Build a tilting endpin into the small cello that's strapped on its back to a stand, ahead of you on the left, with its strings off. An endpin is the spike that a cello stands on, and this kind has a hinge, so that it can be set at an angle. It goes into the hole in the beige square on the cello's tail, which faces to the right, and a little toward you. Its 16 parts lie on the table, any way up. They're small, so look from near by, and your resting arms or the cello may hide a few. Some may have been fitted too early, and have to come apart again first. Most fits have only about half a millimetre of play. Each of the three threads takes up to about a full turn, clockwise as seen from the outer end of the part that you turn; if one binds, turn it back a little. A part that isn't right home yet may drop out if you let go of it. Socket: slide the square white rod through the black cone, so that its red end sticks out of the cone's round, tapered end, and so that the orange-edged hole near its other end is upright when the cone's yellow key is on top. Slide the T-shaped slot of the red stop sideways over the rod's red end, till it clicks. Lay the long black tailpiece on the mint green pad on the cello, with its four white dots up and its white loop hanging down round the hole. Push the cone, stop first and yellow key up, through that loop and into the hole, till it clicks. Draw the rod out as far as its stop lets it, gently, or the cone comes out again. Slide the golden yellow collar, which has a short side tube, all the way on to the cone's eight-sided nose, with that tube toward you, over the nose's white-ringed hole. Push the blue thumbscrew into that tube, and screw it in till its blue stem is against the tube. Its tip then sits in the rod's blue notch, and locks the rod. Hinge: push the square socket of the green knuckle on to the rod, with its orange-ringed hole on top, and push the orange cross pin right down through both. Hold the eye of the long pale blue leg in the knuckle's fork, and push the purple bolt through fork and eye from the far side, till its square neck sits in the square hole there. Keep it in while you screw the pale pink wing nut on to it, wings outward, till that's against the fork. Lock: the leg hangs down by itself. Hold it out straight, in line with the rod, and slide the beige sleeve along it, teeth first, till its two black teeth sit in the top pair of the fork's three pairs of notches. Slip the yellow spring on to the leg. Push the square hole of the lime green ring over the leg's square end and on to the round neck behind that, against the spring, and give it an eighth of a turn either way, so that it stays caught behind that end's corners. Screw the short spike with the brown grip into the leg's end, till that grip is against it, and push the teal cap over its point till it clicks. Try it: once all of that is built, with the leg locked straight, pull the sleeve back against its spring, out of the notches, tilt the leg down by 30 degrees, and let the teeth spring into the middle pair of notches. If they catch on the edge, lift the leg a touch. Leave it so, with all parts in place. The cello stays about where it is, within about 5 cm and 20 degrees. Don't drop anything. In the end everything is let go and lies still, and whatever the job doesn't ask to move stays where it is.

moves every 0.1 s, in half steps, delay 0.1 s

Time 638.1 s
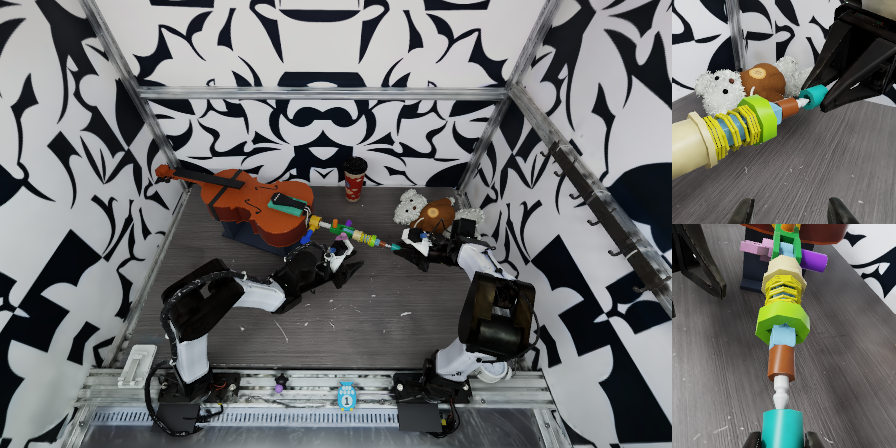C553 R547691368416539537530477593019 L521691360586511550550501414034

R489500501
R489500501
R487500499
R487500499
R487500499
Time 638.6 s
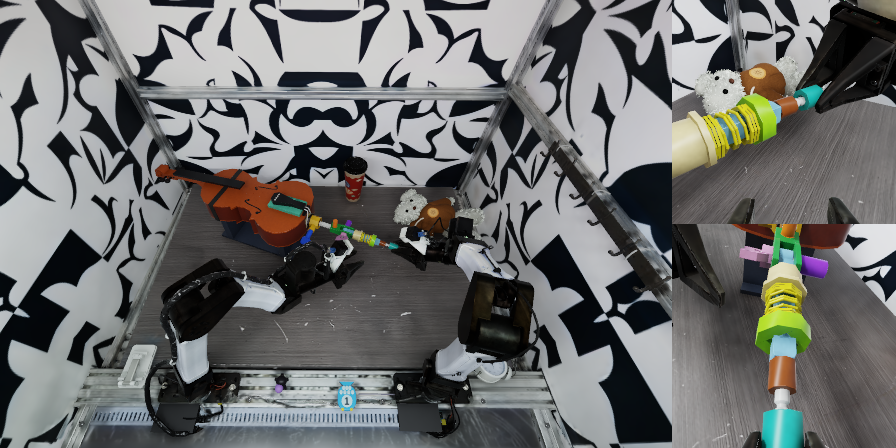C553 R545691368415539537530478593019 L521691360586511550550501414034

R487500499
R490498499503502497490
R489496498
R486494498
R484492497504500498490
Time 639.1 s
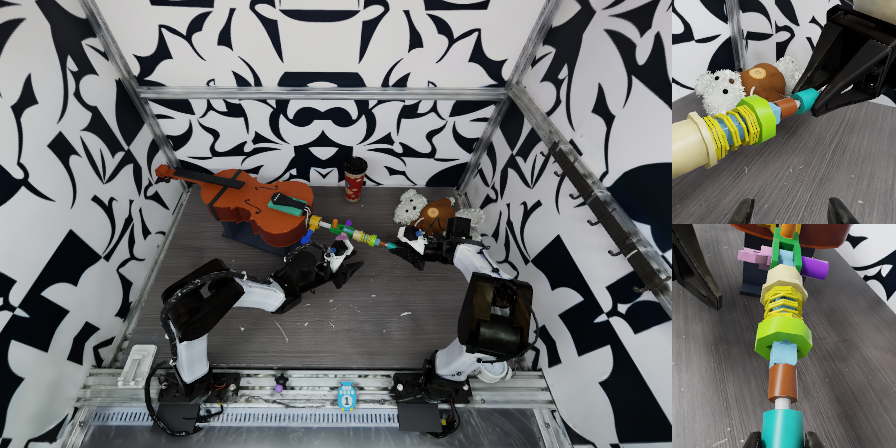C553 R544691369415539537531479593019 L521691360586511550550501414034

R486492498
R489492498504500498490
R491494498
R491494495
R491494495
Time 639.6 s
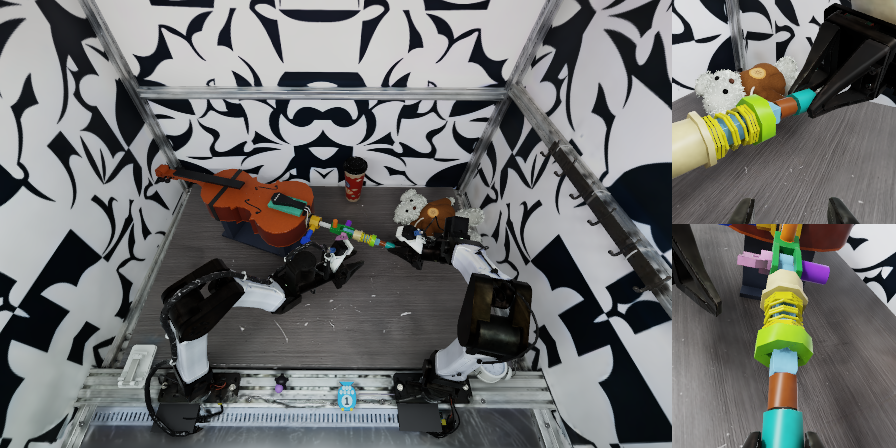C553 R543691369415539537531479593019 L521691360586511550550501414034

R491492495
R491492495
R493494496
R493494499
R493496499
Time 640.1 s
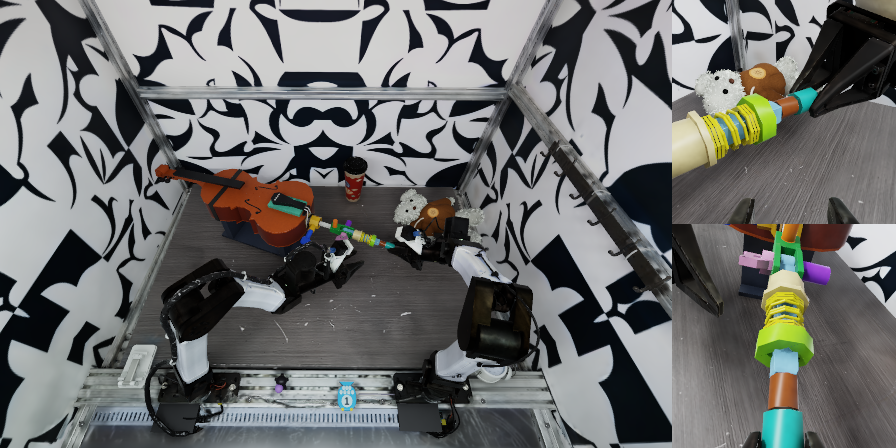C553 R542691369416539538531477592019 L521691360586511550550501414034

R493496499
R493496499
R493496499
R493496499
R497498500501498501518 L484474499500498500500
R501500501500500500518 L470448497
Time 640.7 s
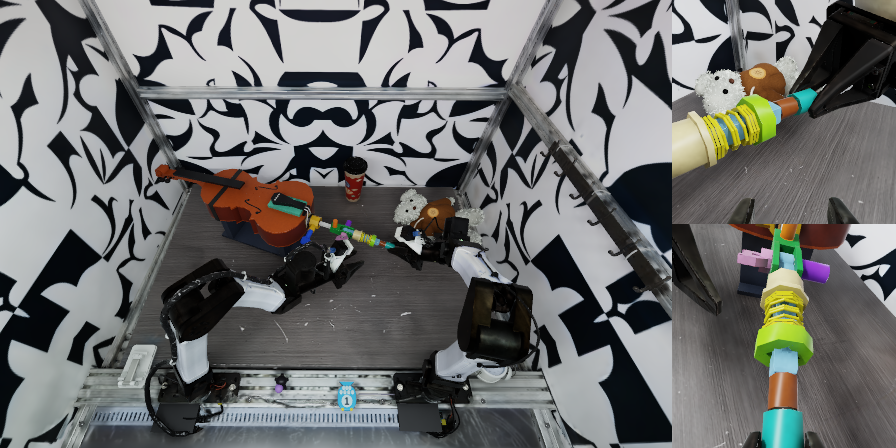C553 R542691369417540538531477592019 L521691360586511550550501414034

R504500501500500500515 L464436498500496500500
R511502502 L452424497500494500500
R513502501 L447436496497494503500
R513502501 L452464494493494507500
R529494494 L443472497492492509500
